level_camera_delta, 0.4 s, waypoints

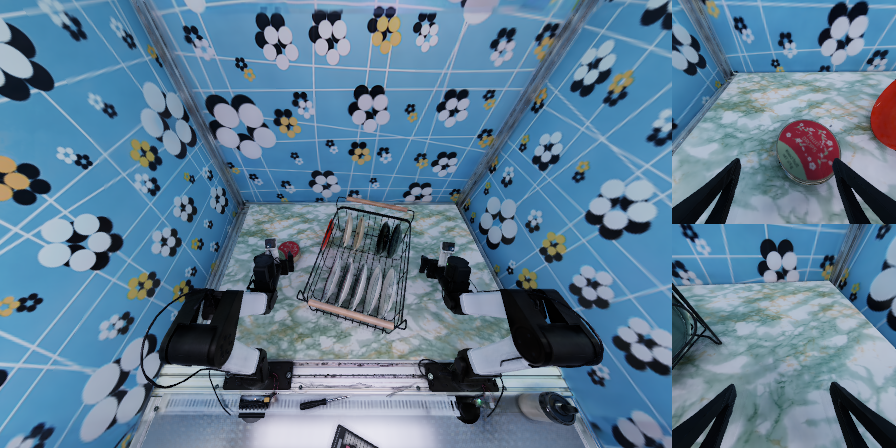R 392 733 420, 13 47 87, 99 -2 -14, 93. L -235 712 432, -8 40 91, 100 4 7, 93. Camera 798, 0 77 64, 100 0 0

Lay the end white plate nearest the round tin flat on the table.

L530490480481514495441
